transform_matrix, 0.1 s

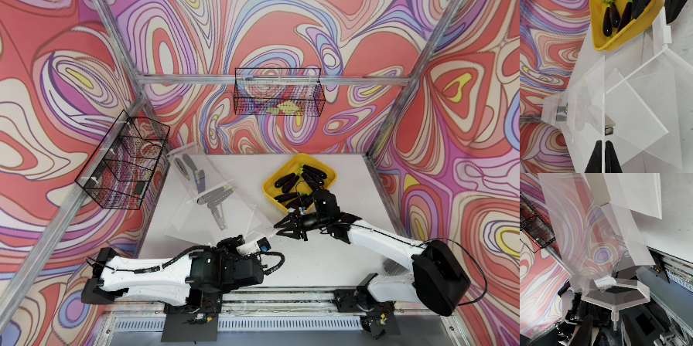R 189 1 193, -10 95 -29, -52 -30 -80, 27. L 148 134 212, 83 -17 -53, -54 -41 -73, 1. Camera -137 73 892, 64 -1 -77, -1 -100 0
right matrix: 0.845 -0.524 -0.104 0.189 -0.067 -0.298 0.952 0.001 -0.530 -0.798 -0.287 0.193; gripper: 0.027
left matrix: 0.092 -0.543 0.834 0.148 -0.898 -0.407 -0.166 0.134 0.430 -0.734 -0.526 0.212; gripper: 0.001

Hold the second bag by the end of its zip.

right matrix: 0.853 -0.516 -0.084 0.189 -0.086 -0.297 0.951 0.002 -0.516 -0.804 -0.298 0.186; gripper: 0.026
left matrix: 0.093 -0.543 0.834 0.148 -0.898 -0.408 -0.166 0.133 0.431 -0.733 -0.526 0.212; gripper: 0.000
